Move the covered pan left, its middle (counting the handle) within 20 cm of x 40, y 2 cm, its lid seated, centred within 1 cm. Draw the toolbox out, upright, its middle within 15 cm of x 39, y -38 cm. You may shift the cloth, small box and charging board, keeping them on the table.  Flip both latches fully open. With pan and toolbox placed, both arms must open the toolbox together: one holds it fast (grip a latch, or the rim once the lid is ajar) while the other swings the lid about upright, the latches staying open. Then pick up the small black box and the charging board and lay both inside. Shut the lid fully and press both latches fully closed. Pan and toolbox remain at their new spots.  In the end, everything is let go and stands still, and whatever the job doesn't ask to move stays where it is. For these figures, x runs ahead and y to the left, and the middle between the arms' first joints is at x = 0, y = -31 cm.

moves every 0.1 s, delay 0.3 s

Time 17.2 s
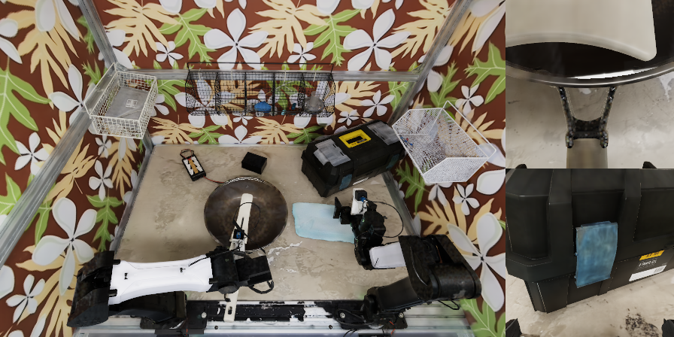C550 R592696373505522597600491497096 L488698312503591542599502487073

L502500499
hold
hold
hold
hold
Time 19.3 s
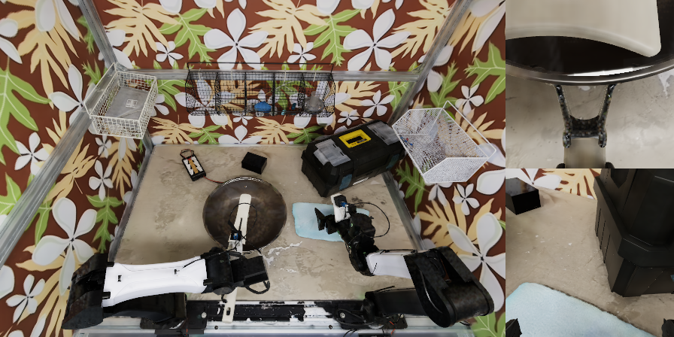C550 R568700368474533590594489531096 L487698311507591541599497490026

R444506536493481497500 L432502510500463506490
R445506538493481497500 L431502509500464507490
R447506538492481497500 L433502508500466507490
R450508537492481497500 L435501508500468507490
R451510537491481496500 L438500509501470506490
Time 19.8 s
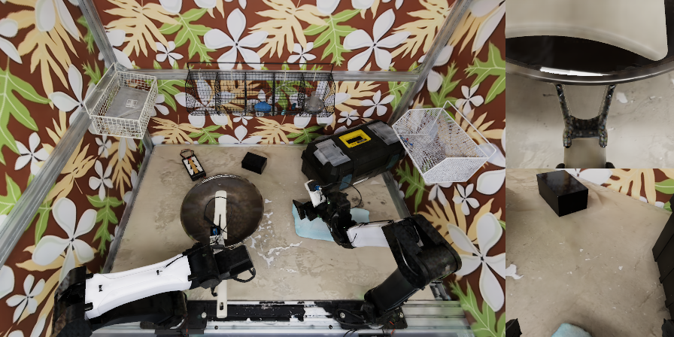C550 R548702383457541580585490551096 L473698315499592540599494516027

R452512543490479496500 L445500507500474506490
R452512548489478496500 L453500504500479507490
R457512551488477496500 L464500500500485507490
R465514549488477495500 L472500498500490506490
R471516547487478495500 L478500496500493506490
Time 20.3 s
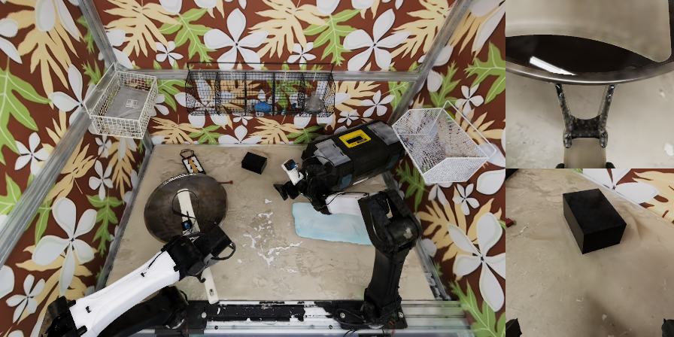C550 R531702403443546568574491567096 L458699320488592537590495543027

R477519546486479495500 L480500496500493506490
R487521523486484495500 L482500496500493506490
R496523498487489496500 L482499496500493506490
R501524480486493496500 L483499496501492506490
R500516484491495498500 L483499496501492506490
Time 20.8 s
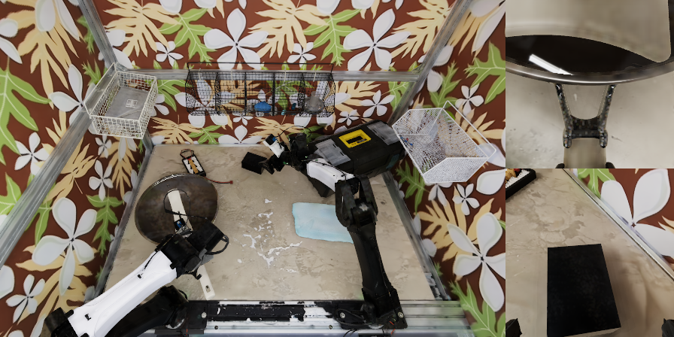C550 R516700431430550552556492583096 L454699321486592536588495547027

R500510490494496499500 L483499496501493506490
R499506493496497500500 L483499496500493506490
R499504496498498500500 L484500496500493506490
R499502499 L486500496500494505490
L488500496500496505490
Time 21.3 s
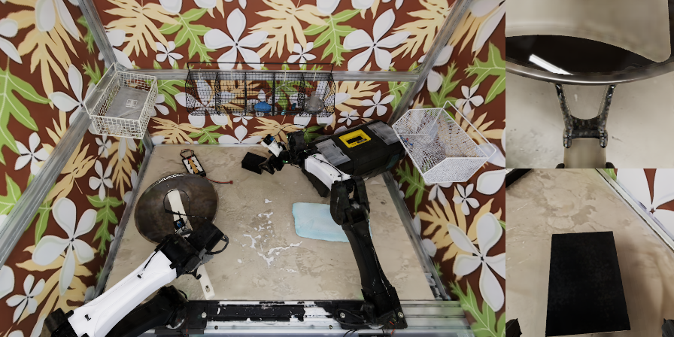C550 R516705429429557542550499586096 L454699321485592536588496547027

L492500496500498504490
L494500497499499503490
L497500498
L498500498
hold
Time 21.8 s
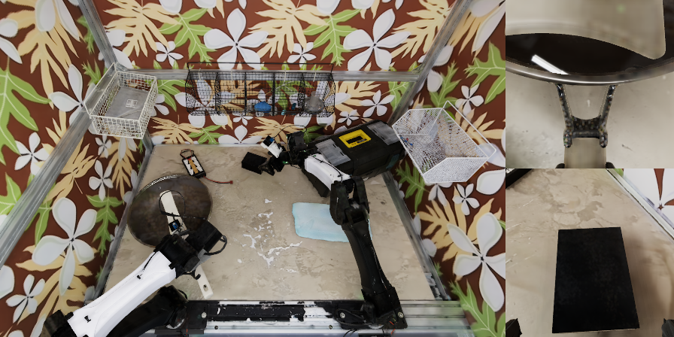C550 R516706428429558540549500587096 L451699321480591536585498553027

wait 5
R494507506 L501499499499501500535
R487516511500502501500 L501499499499501500535
R483522512 L502487500500502499529
R483527509 L516475507502505493500
R482524506 L518464508502505492500
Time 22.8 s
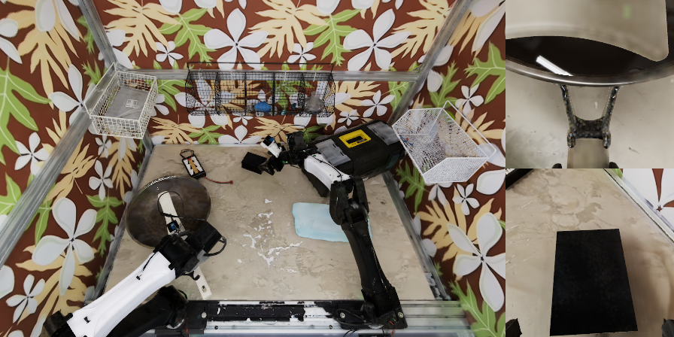C550 R515706430428557541549499587096 L448698319475590535583502555045

R482519505 L519461508502505492500
R485515504 L519476506501505492500
R489515503498502498500 L519490505500505493500
R494514499497502498500 L519500505500505492500
R498512496496502498500 L522501508501506491500
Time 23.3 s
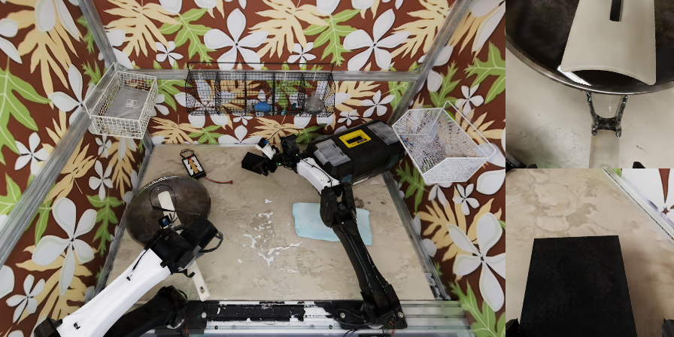C550 R508715435427554542549498587096 L445686319471589535582504557060

R499509495495502498500 L523501510502506490500
R499508496496502498500 L524501510502506490500
R499506496496502498500 L524500511502505490500
R499506497497502498500 L521500510502505491500
R498505497497502498500 L517500509503503492500
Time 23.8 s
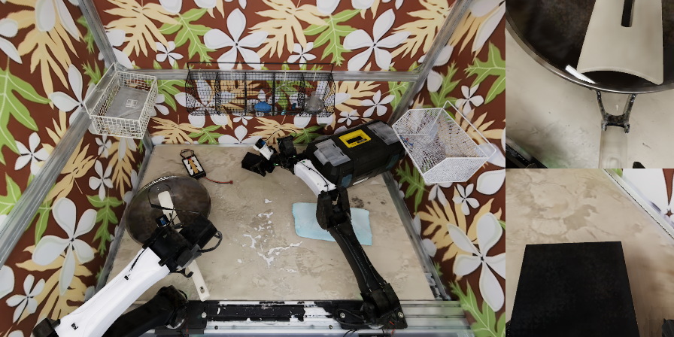C550 R507716436427555542549498587096 L444686318469589533582507557060

R498504498 L511500506502502494500
R499502499 L507500504502501497500
L503499502
hold
hold
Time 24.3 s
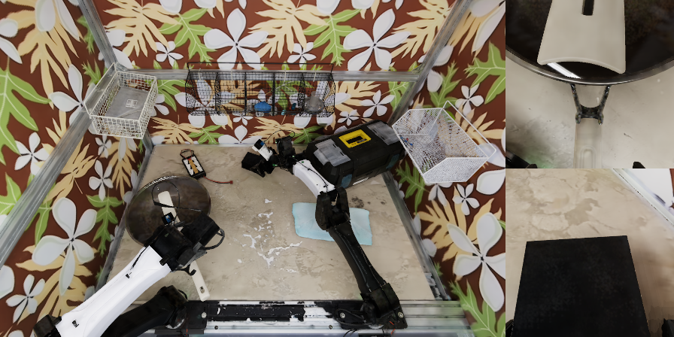C550 R506718435429557541551500586096 L449686320478591535585500553060

L498499500
L498499500
L498499500
L498499500
L498500500
L498500500
L498500500
L498500500
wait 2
R500500500501499501460
R500500500501499501460
R499500500501499500460
R500500499500500500460
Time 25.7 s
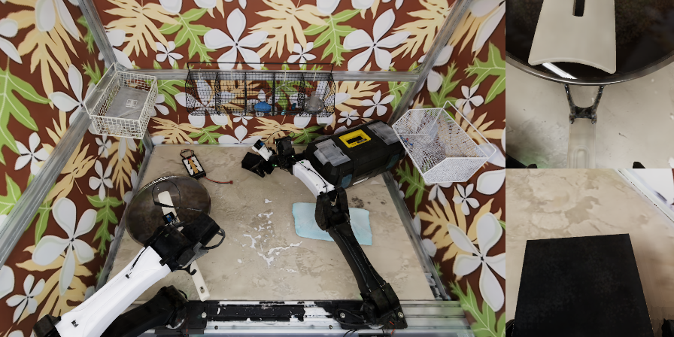C550 R506718435430558541551500586087 L450686320478591536585499553060

R500500498499500499460
R501501499499500499460
R504487496
R508474494
R508466485499502499490
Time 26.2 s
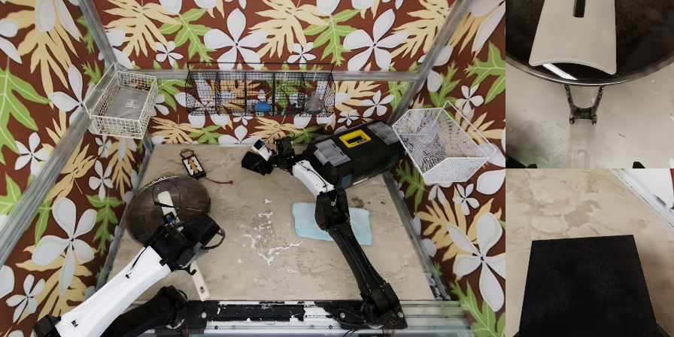C550 R506718435429556542551500586071 L450686320478591536585499553060

R508458477500503500490
R504458460503509502490
R498459451508514503490
R490460443511517505490
R483460443513518506490
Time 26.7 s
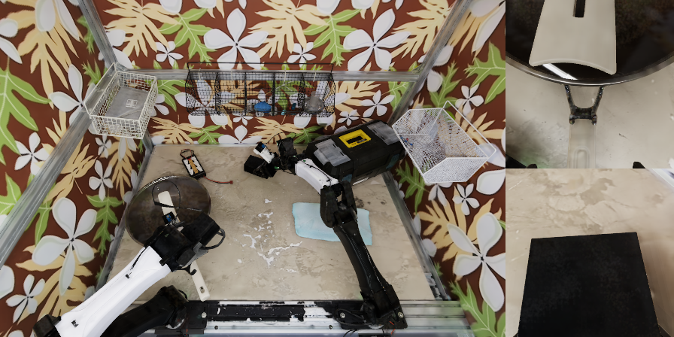C550 R510718426432563537552505585071 L450686320478591536585499553060

R484460447514520507490
R489460451514522508490
R492459452514524508490
R492459452513525508490
R492460451513525509490
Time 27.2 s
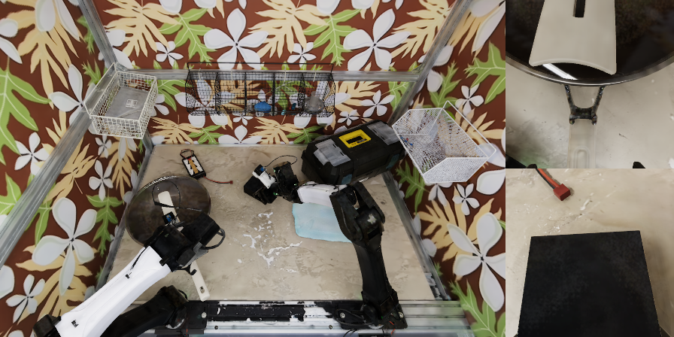C550 R509718390444568547566503575070 L450686320478591536585499553060

R493461449512526509490
R495464449512527510490
R497466448511527510490
R499468447510528510490
R501471445509529510490
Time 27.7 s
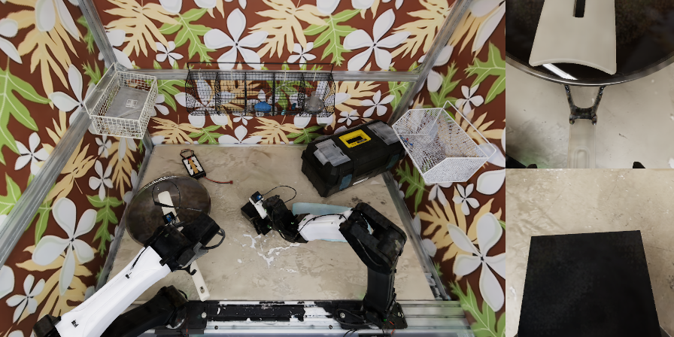C550 R506716360456567560579496561070 L450686320478591536585499553060

R504474443507530509490
R508480440506530507490
R511481440506531506490
R508479441507531507490
R510491458507528505490
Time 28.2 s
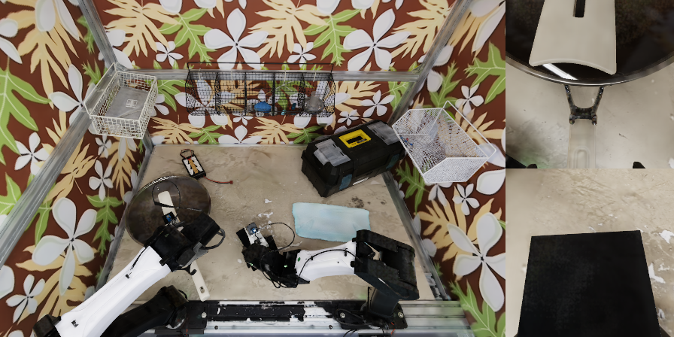C550 R502713330469563571590495544070 L450686320478591536585499553060

R517504473507523502490
R522513495507518500490
R517514506508513501490
R507507509508508503490
R503503509508505504490
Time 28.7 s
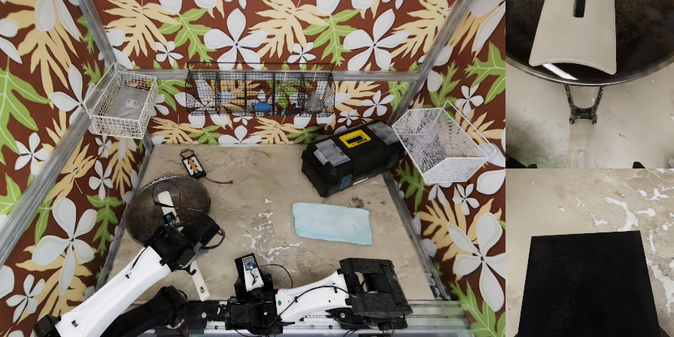C550 R500713309482563576597498524070 L450686320478591536585499553060

R502498508508504503490
R503498507507503501490
R503498506506502500490
R504498506506502499490
R504498506506502499490
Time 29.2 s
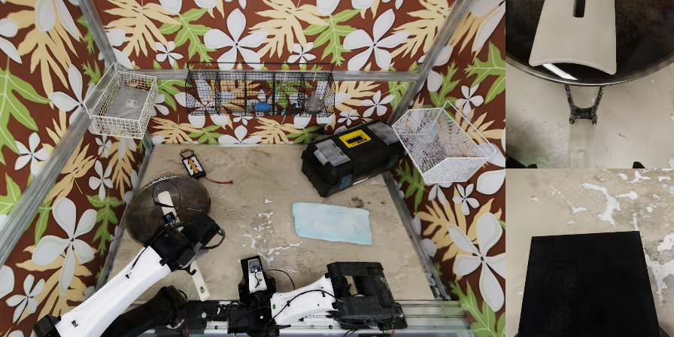C550 R502718310487561578599500517070 L450686320478591536585499553060

R504498506506502499490
R504498505505501499490
R503498503503501499490
R503499502
R502499501
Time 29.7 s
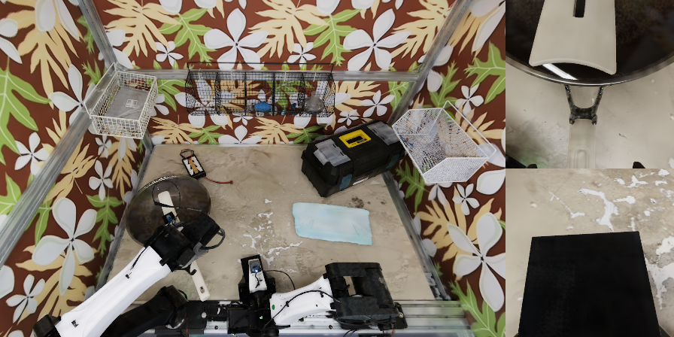C550 R502718311488559580599500515070 L450686320478591536585499553060

hold
hold
hold
R501499500500500499527 L502496502498511502510
R501500500500500499527 L505491505497523505510
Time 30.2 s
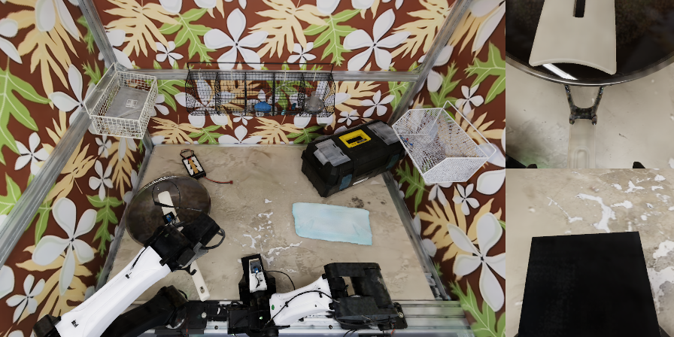C550 R502717311488557581599500515070 L450686320478591536585499553060

R502488491500500500524 L507487507496533507505
R502477481 L509483509495538507500
R503467474 L511481510495541507500
R501458472499500504500 L512481510495542507500
R517459492500499505500 L514481510495543508500
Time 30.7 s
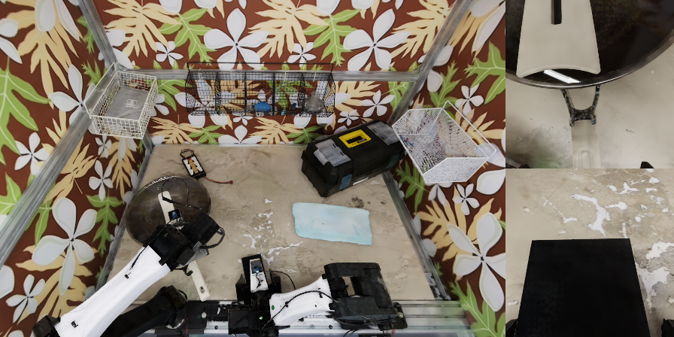C550 R505717310491557582599495514095 L450684321480591537594508532070

R533465512502499504500 L514482511495544508500
R549474532503498503500 L514482511494544508500
R552480544504496503500 L514482510494544507500
R549483549505494505500 L515482510495544507500
R542482548506492506500 L515482509495545507500
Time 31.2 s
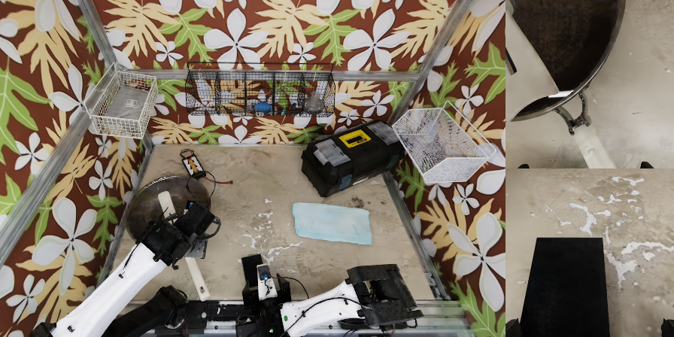C550 R514706308488555583599496516095 L452678325487592538597521484070

R535480547506490507500 L514482508495545507500
R532479546506488507500 L514481508494545507500
R530480546506485507500 L514482508494545506500
R528479546506483506500 L514482508494545506500
R525477546507480506500 L514483507495544506500
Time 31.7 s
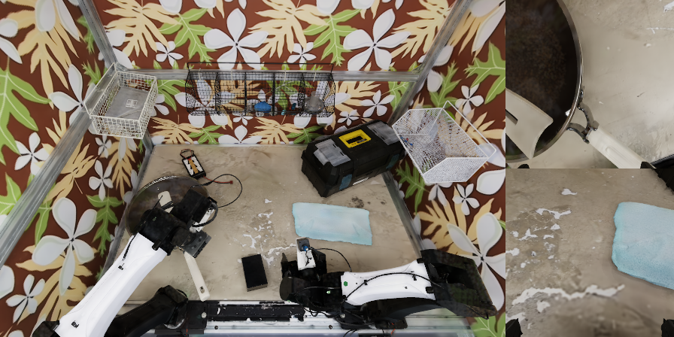C550 R544703329490550586599495514095 L455672328494593536574528439070

R522475546509477505500 L514483506495545506500
R520474546510474505500 L514481506495544506500
R517473546512472505500 L513482506494544506500
R516470547514470505500 L513483506494544506500
R515464549516469506500 L512484504494544506500
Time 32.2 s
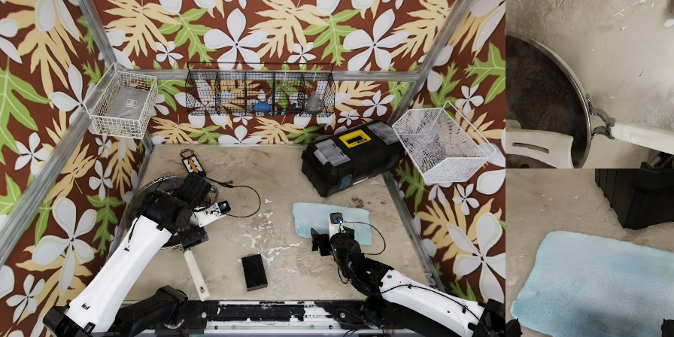C550 R571701349492548587599497510095 L459667332498596529532528409070

R516452555521470506500 L510488501495532503500
R519442561526471505500 L508492499497521500500
R523442561527473503500 L506496497498511498500
R529447558525475501500 L506496498499506496500
R513454539522478499500 L506495499499504496500
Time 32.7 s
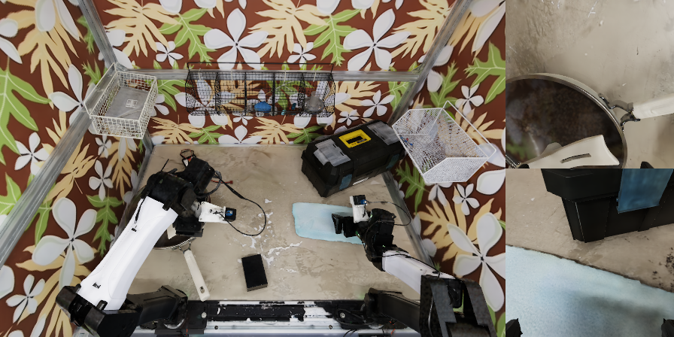C550 R590705364482552584598504519095 L461663335499597523490523403070

R497460521519481499500 L506495500499503495500
R484468506516484498500 L506496500500502496500
R483473503513487499500 L504498500500501497500
R487475504512489499500 L503500500
R488476504511491499500 L502500501
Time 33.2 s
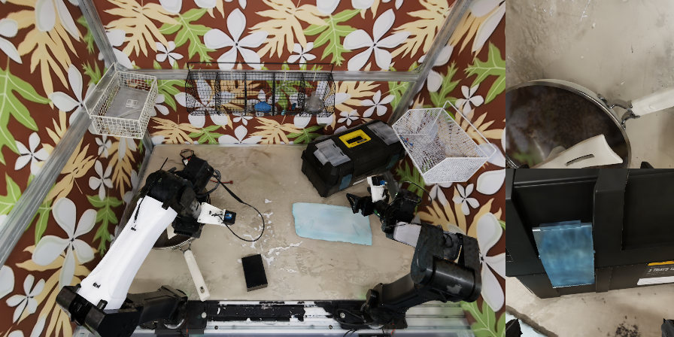C550 R602697380469539587595505532095 L462662335502598522483522404070

R490479503510492499500
R492482503508494499500
R494486502505495499500
R497491501503497500500
R498494501
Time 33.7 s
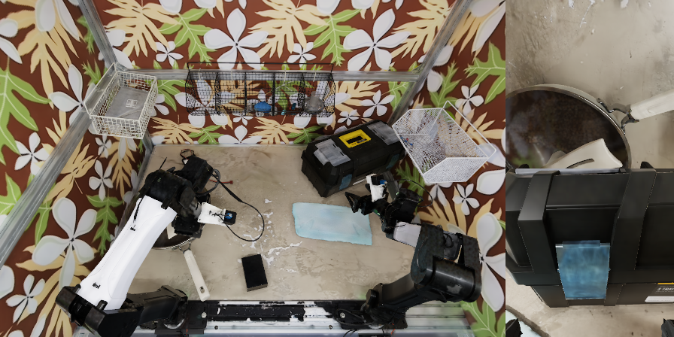C550 R600693381463533587592501539095 L463662334503598521483521404070

R499498500
hold
hold
hold
hold
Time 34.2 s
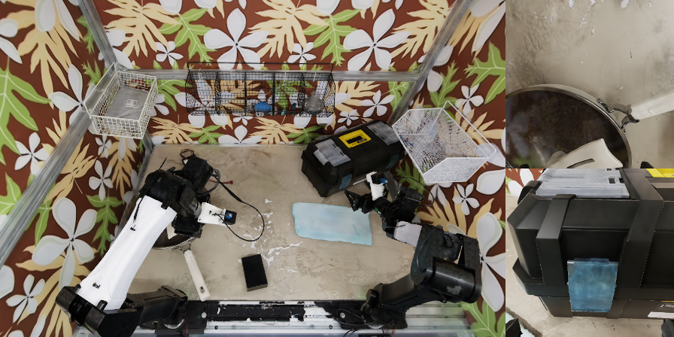C550 R599690381460530587591499542095 L463662334503598521483522404070

hold
R497507508499502500476
R494512517498502500475
R492518525498503501486
R495522529497504501500
R497520525498505501500
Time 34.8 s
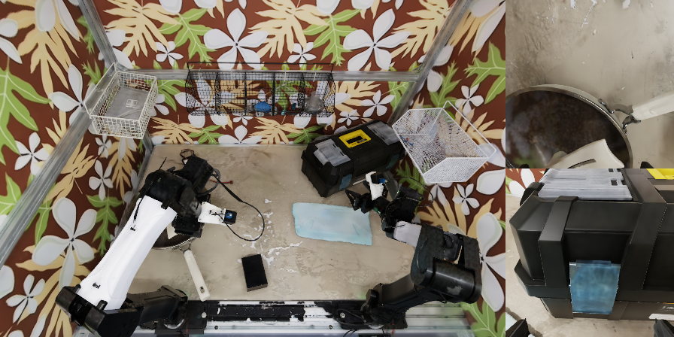C550 R598690382460530587590499543078 L463662335504598522483522404070

R499514522500505500500
R502508515501505500500
R505506509500504500500
R506505506500504500500
R505506505499503500500
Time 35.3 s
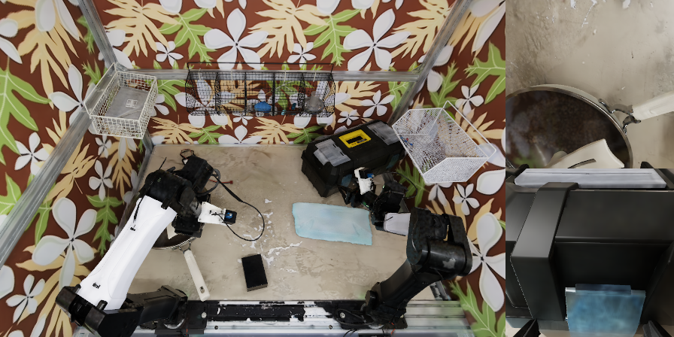C550 R593696391459531586590501543071 L463662335504598522483522404070

R504507504
R504507504
R503506503
R503506503
R503506503499502500460
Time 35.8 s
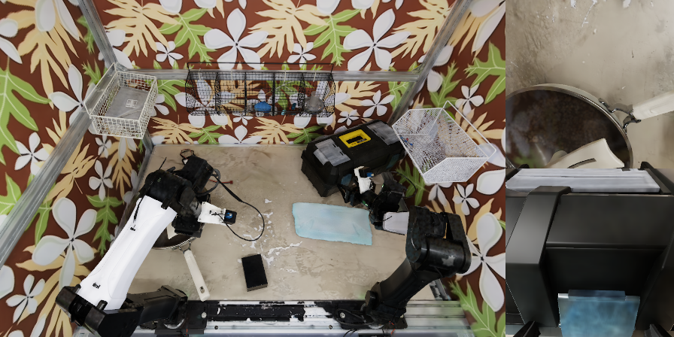C550 R593696391460531587591500542071 L463662335503597522483522404070

R503506502499502500460
R500506500498501501460
R500506500498500501460
R500506499498500501460
R500506499498500501460
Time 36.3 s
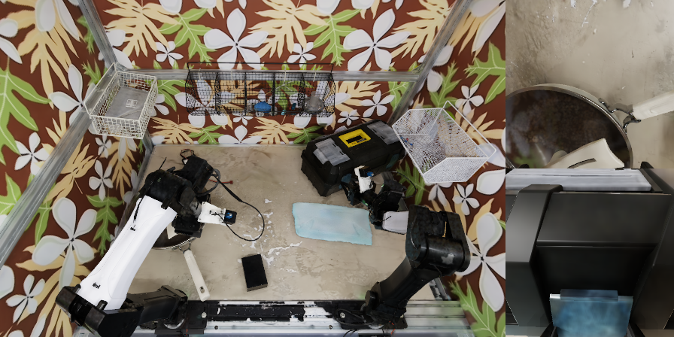C550 R594696392462530587592500540043 L463662335503597522483522404070

R498506493
R496505487
R489505478498502501490
R482505468498504501490
R471505460498506501490
R463505457497507501490
R457504459498507501490
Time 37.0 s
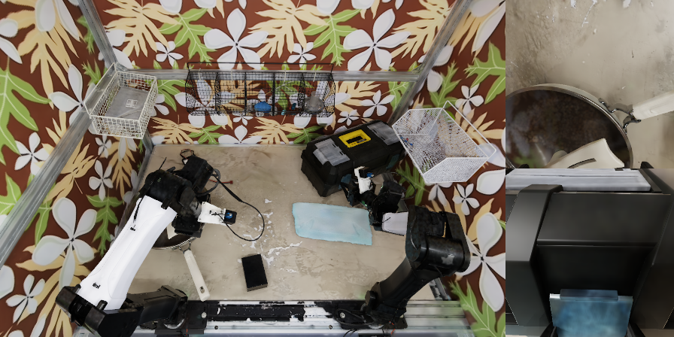C550 R593696391463530588592500539043 L463662335503597522483522404070

R453504461498507501490
R452504465498508501490
R451504468498508501490
R452504470499509501490
R453503472499509500490
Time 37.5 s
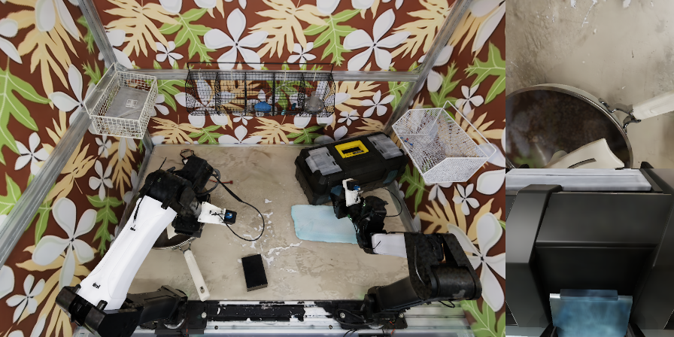C550 R577696377476531592597500525043 L463662335503597522483522404070

R454503473499509500490
R455504475499510500490
R456503478499510500490
R455503481499511500490
R455502482498510500490
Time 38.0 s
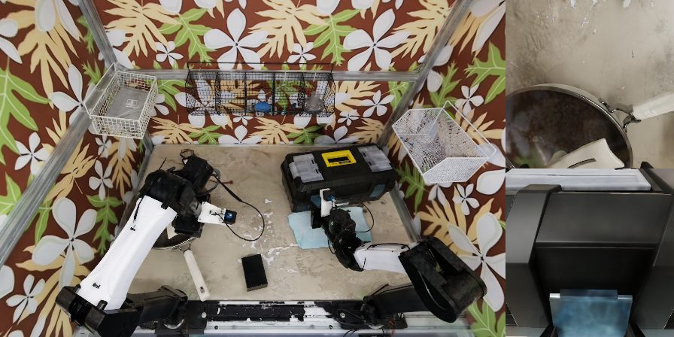C550 R557696368487531594599500514043 L463662335503597522483522404070

R455502482498510499490
R454502482498509499490
R454502482498508499490
R453502481498507499490
R452502481498507499490
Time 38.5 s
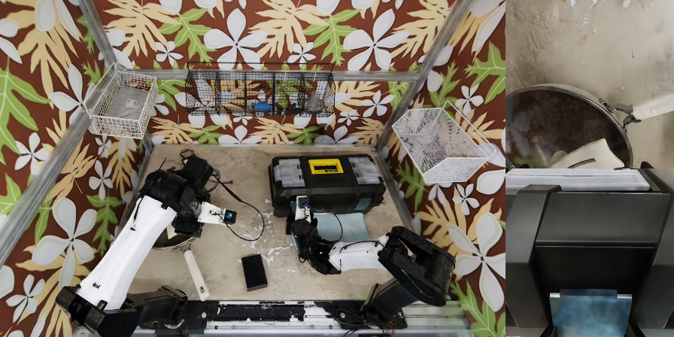C550 R537696362501530595600500500043 L463662335503597522483522404070

R451502481498506499490
R451502481498505499490
R451502480498505499490
R451502480497504499490
R459502481497503499490
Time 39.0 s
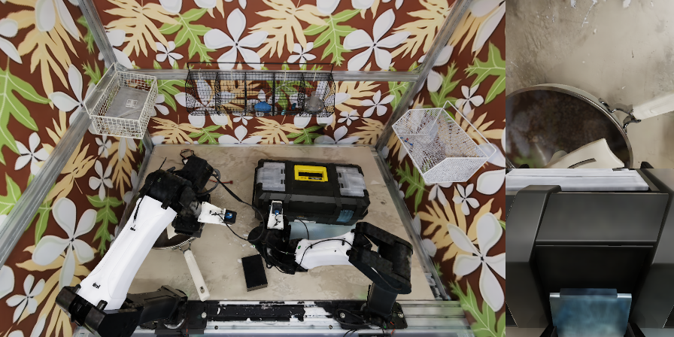C550 R517696358512529595599500487043 L463662335503597522483522404070

R468502481497502499490
R482503484496501499490
R490503487497501499490
R497503489
R499503491
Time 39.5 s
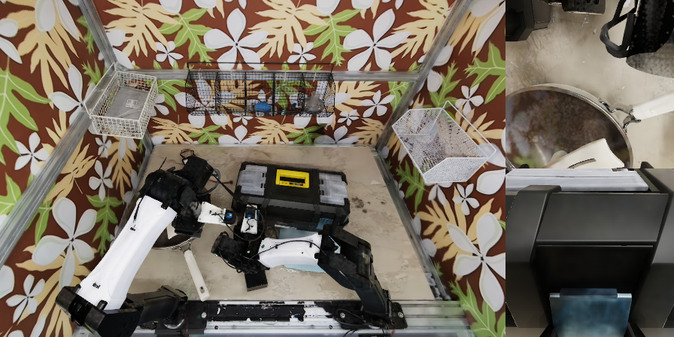C550 R500696355518529594598500482043 L463662335503597522483522404070

R500503491
R500503491
R500503491
R500503492
R500503492
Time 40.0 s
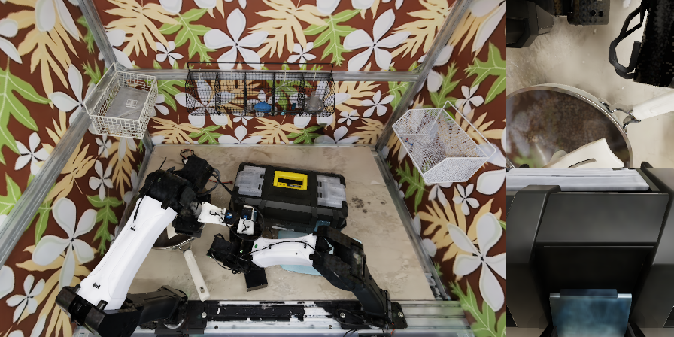C550 R499696354519530594598500481043 L463662335503597522483522404070

R500503492
R500503492498498499540
R500503493499498499540
R500503493499498498540
R505501499499500497509
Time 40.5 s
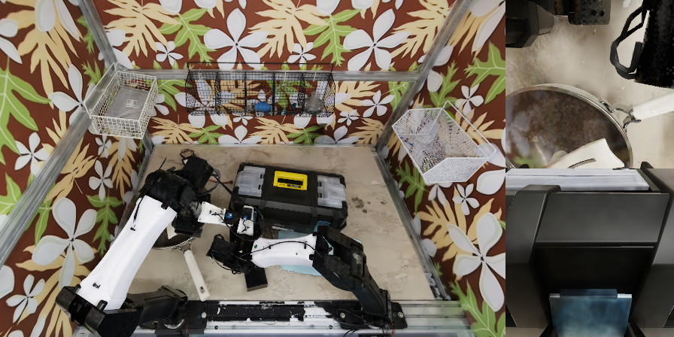C550 R499696354518530593598500481047 L463662335503597522483522404070

R510501505500502497500
R509501505500502497500
R507500504
R505498504
R502494490500500499500
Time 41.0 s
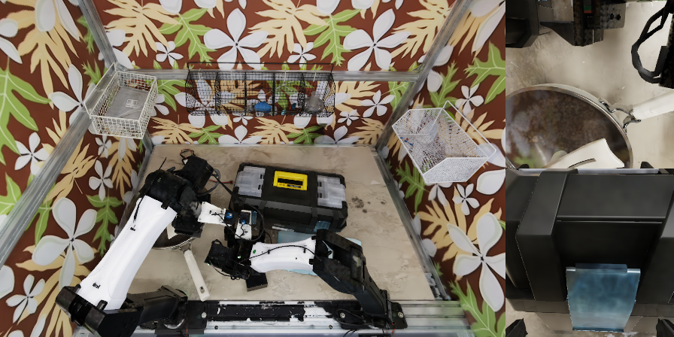C550 R498697351516532594599500484088 L463662335503597522483522404070

R500490477500499499500
R515488473494492494500
R528485473490485490500
R544484478484479486500
R544483483481475485500
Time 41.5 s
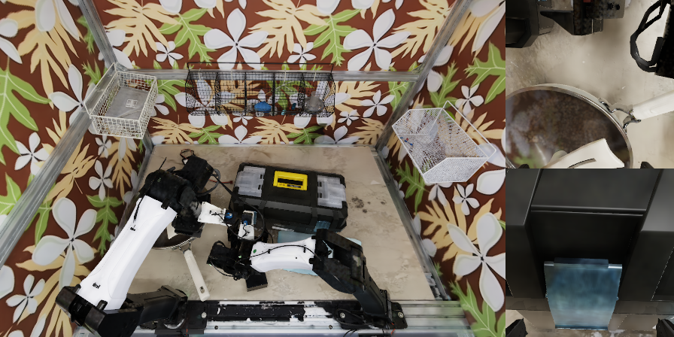C550 R500698349517533593598496483088 L463662335503597522483522404070

R538487485479472484500
R535492484478470481500
R531496482478470480500
R529497481479470480500
R531499479478469478500
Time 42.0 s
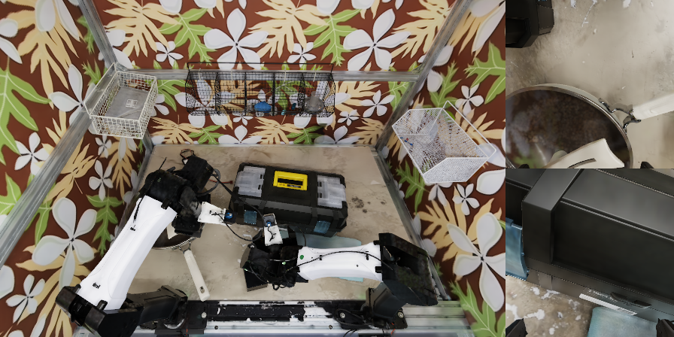C550 R523692339502552585596475513088 L463662335503597522483522404070

R534499477477469477500
R534500477477469477500
R533501476477468477500
R532500477476467477500
R531497478476466478500
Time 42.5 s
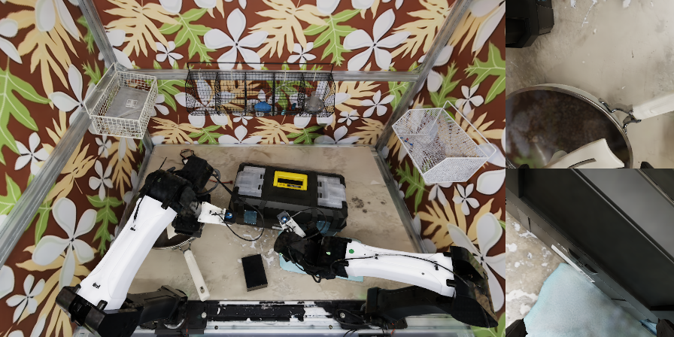C550 R537688334493570571582464544088 L463662335503598522483522404070

R528494481476465479500
R527494483475464479500
R525496485475464480500
R524497486475465480500
R514499487481472486500
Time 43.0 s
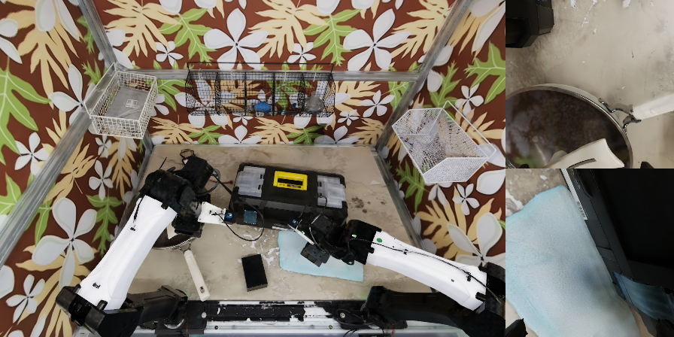C550 R554687329498590543549463579088 L463662335503598522483522404070

R505499489487480493500
R498498491493487498500
R495496495496493501500
R493496498498495502500
R493495499498496503500
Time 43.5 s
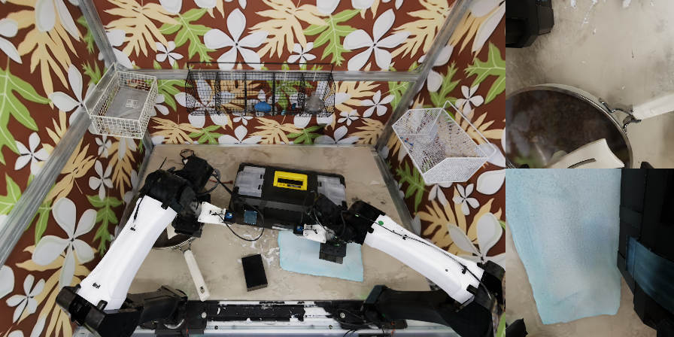C550 R562687326507597524520475595088 L463662335503598522483522404070

R493496500499497502500
R495498500
R498500500
hold
hold
